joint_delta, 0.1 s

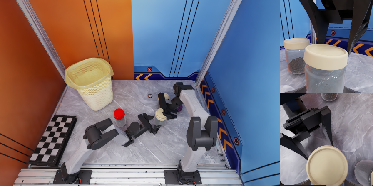R joints 2 102 88 -74 -31 -92, 336 -245 115, 0 51 -86, 100 6 4, 66. L joints -57 135 63 74 -2 0, 320 -184 43, 57 -82 4, -82 -57 0, 72. Camera -126 -67 881, 64 0 -77, 0 -100 0

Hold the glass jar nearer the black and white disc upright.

R505466432581507631490 L500506500501501500489
